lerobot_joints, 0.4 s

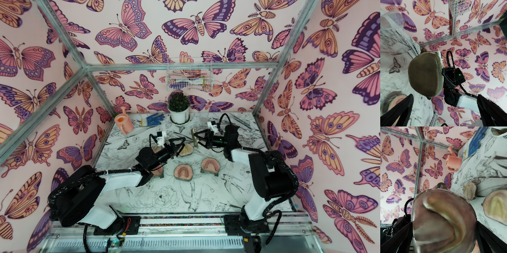R joints 10 102 47 42 -63 66, 377 -85 183, 28 96 -9, 19 -15 -97, 89. L joints -38 93 34 63 17 -75, 321 -10 224, 57 -82 8, -26 -8 96, 95. Camera -49 -48 798, 64 0 -77, -1 -100 -1
{"right_j1.pos": 10.3, "right_j2.pos": 101.5, "right_j3.pos": 47.2, "right_j4.pos": 42.4, "right_j5.pos": -63.4, "right_j6.pos": 66.2, "right_grip.pos": 93, "left_j1.pos": -38.0, "left_j2.pos": 92.8, "left_j3.pos": 33.9, "left_j4.pos": 63.5, "left_j5.pos": 17.1, "left_j6.pos": -75.3, "left_grip.pos": 100}

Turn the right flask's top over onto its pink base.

{"right_j1.pos": 12.9, "right_j2.pos": 99.0, "right_j3.pos": 42.9, "right_j4.pos": 59.6, "right_j5.pos": -55.8, "right_j6.pos": 79.6, "right_grip.pos": 63, "left_j1.pos": -40.1, "left_j2.pos": 96.2, "left_j3.pos": 35.6, "left_j4.pos": 69.0, "left_j5.pos": 16.0, "left_j6.pos": -78.7, "left_grip.pos": 100}
